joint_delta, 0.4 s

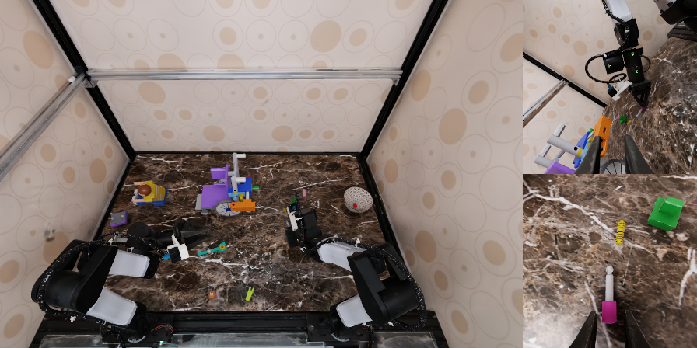R joints 21 86 29 6 2 1, 319 -187 28, 60 20 -77, 33 -95 0, 26. L joints -11 90 14 85 72 45, 230 103 188, 13 -99 6, -57 -12 -81, 22. Camera -109 -58 888, 64 -1 -77, 0 -100 1

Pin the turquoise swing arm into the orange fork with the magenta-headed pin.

R498543501549495497501 L500499500500500500499
